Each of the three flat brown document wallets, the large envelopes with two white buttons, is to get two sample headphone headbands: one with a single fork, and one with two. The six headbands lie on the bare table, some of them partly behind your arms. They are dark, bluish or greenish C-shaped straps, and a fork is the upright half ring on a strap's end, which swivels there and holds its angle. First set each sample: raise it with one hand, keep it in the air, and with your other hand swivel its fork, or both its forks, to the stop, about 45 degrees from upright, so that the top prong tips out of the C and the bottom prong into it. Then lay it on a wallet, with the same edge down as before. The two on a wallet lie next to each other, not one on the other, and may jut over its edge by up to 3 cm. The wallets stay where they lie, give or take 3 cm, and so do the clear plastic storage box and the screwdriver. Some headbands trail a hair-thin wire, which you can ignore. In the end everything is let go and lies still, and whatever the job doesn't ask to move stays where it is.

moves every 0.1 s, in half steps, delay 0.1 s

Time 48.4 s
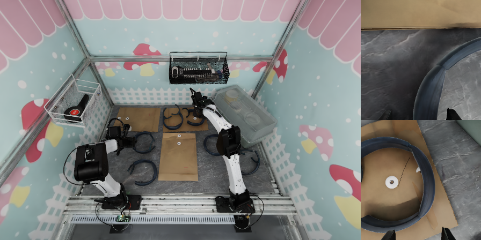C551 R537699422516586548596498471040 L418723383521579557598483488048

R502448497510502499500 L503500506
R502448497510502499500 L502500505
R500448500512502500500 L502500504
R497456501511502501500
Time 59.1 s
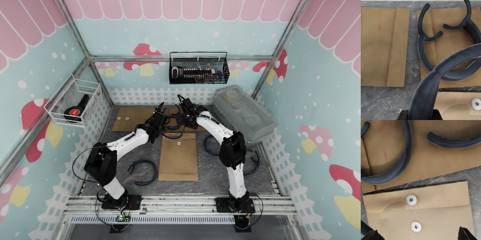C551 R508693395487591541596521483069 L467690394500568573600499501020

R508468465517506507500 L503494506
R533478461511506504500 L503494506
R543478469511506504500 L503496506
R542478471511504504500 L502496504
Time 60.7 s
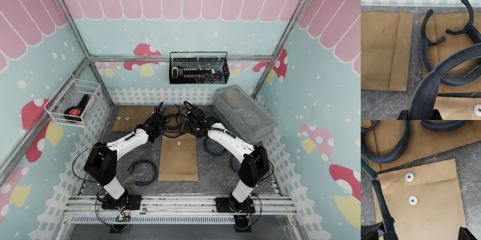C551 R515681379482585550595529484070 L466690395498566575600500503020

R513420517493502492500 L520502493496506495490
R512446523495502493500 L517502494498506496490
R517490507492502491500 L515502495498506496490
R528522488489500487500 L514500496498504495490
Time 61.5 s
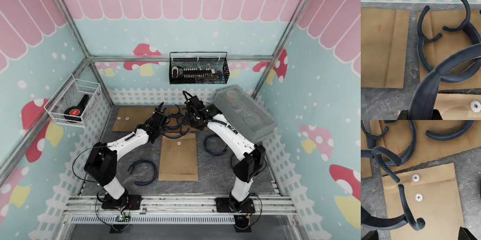C551 R514668380484586548595527483070 L467690394500567574600498502020

R509508500 L501496503
R505506498 L501496503
L501496503
hold
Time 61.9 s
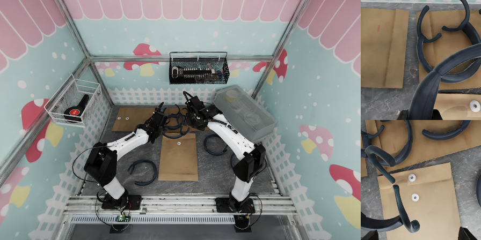C551 R515670380486587547596525483070 L467690394500567574600498502020

R501494503
R499494502
R499494502
R499494502
R499494502
R499494502
R499494502
R499494502
R499494502
R499494502
R499494502
R499494502
R499494502
R499494502
R500496500
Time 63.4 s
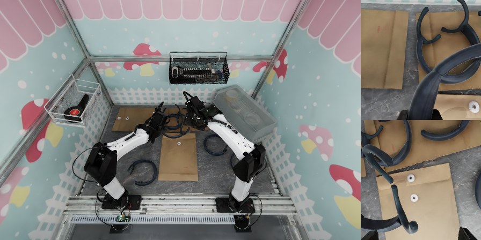C551 R516670380486587547596524483070 L467690394501567574600497502020

hold
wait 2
R488504489500498500500 L473508508497488501490
R478508478500496500500 L447512516496476500490
R466512467501494498500 L423520523492464498490
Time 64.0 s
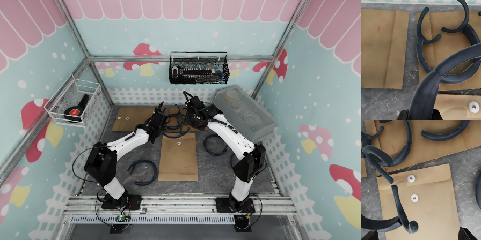C551 R516670381486587548596524483070 L467690394500567574600497503020

R458518456499492497500 L405526529490454497490
R466516462499494497500 L421530522491462500490
R465518460499494497476 L423532518489462499490
R463520456501494498476 L419532516489460499490
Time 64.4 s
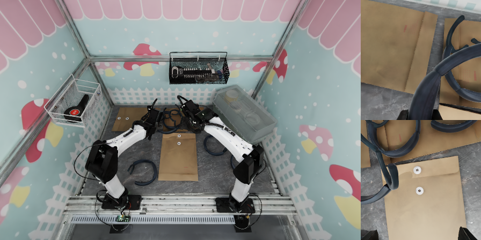C551 R510671376485587547597523488064 L455691399487569571597495522020

R466520458501496498487 L427528516491464500490
R459520454501494498500 L418530515491460500490
R459520454501494498500 L416534514489460499490
R465518457 L427530511489464499490
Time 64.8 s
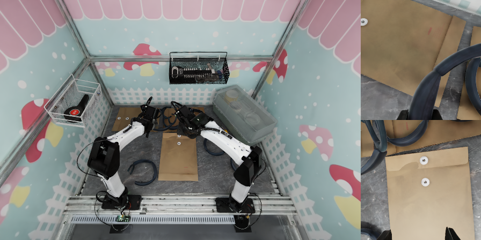C551 R503674370483587547597522493046 L445694402477571566592494539020

R462522453501494498500 L418532511489462499490
R460522452501494498500 L416532510488460500490
R467522456 L424530508488464500490
R464522454501496498500 L417534508488462500490
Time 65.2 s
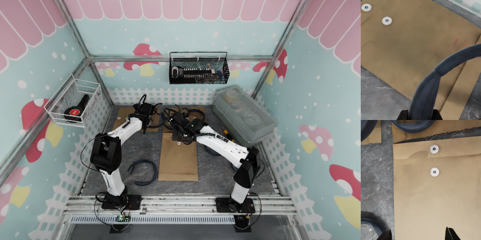C551 R496676363482587546598522498046 L434696406467574559583493556020

R463526451502496497500 L413536503488460500490
R469526457502496497500 L423534502488464500490
R465528452502494497500 L417538501488462500490
R464532454502494497500 L413540499487460499490
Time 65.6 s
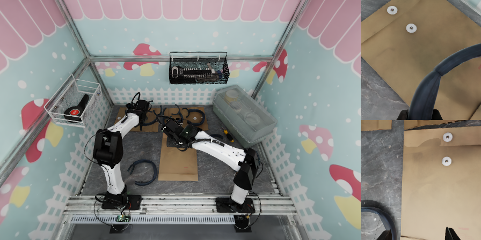C551 R490678356479586546598521503046 L423699410459576550571493570020

R468530459500496496500 L423538498488464500490
R464534454500494496500 L417538496488462500490
R462540453501496494500 L413540495486460501490
R466544458499496493500 L422536495487464499490
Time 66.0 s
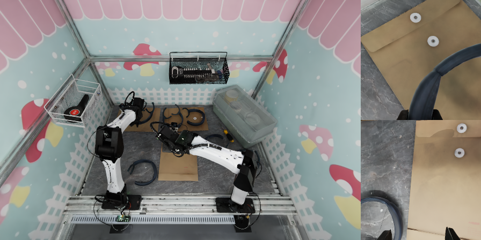C551 R484679349476585547597522509046 L412702412452578541557493582020

R464552454499494490500 L414538493487462499490
R464556454499494490500 L412540489484460500490
R468554459499496490500 L424536489484464500490
R465554452500494491500 L420546487484462500490
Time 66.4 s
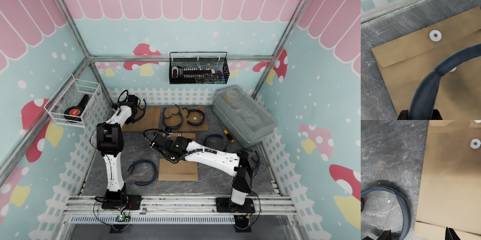C551 R477681342474585546597522514046 L400704416448580531541492591020

R463556451500494491500 L419556477482462499490
R469552457500496491500 L431554475482468499490
R468554454501494489500 L445562471482474499490
R471552458501496489500 L464562470484482500490
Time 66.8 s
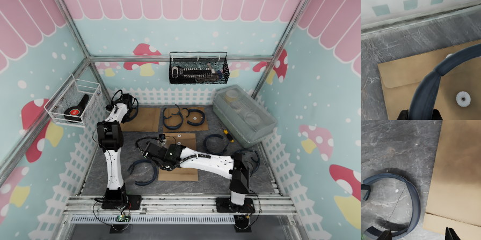C551 R471685335472585545596522519046 L389709418445581520525493597020

R471548458502496492500 L475560475486488501490
R480540470502498492500 L482548478487492502490
R482532476501498494500 L484544479489494503490
R485530482501500494500 L483540481489494503490
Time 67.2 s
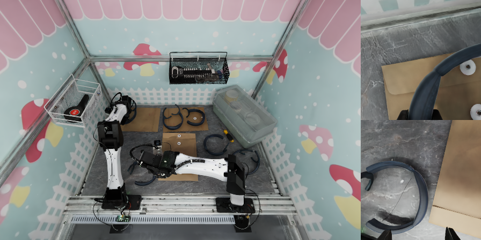C551 R467689329472585545595520523046 L387714417445582516520495598020

R482530478501498494500 L484542479489496503490
R482530478501498494500 L485546478487496502490
R484528479 L486546476487496502490
R485526482 L484544475486496504490
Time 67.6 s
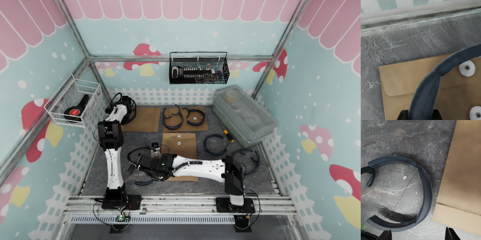C551 R465690327472585544595519524046 L387715417445582516519494598020

R485526482503500495500 L484546475486496504490
R488526481 L484546475486496504490
R490524485 L485544473486496504490
R493522492 L485540473486496504490
